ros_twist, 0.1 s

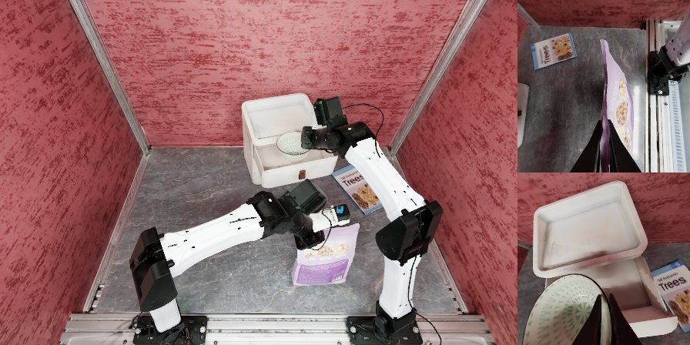R 502 -108 294, 70 18 -69, 9 -98 -17, 12. L 196 -111 228, 13 -62 -78, -99 -14 -6, 11. Camera -123 60 879, 64 -1 -77, 0 -100 1

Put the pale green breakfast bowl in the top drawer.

right_twist: {linear: {x: 0.000, y: -0.001, z: 0.010}, angular: {x: 0.00, y: 0.00, z: 0.00}}
right_gripper: {position: 0.006}
left_twist: {linear: {x: 0.000, y: -0.008, z: -0.053}, angular: {x: -0.02, y: 0.03, z: 0.02}}
left_gripper: {position: 0.000}
